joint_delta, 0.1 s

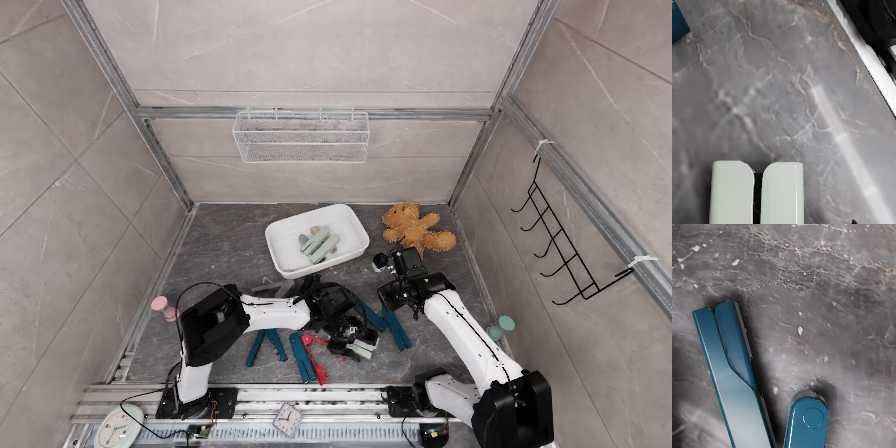R joints 17 66 50 -49 -7 -11, 250 -212 129, 36 23 -90, 48 -87 -3, 30. L joints -61 115 68 -15 34 44, 129 -133 28, -31 -61 -73, -91 41 4, 54. Camera -114 -56 884, 65 -1 -76, -1 -100 1

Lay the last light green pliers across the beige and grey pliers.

R500500500500500500499 L489530505555487479501
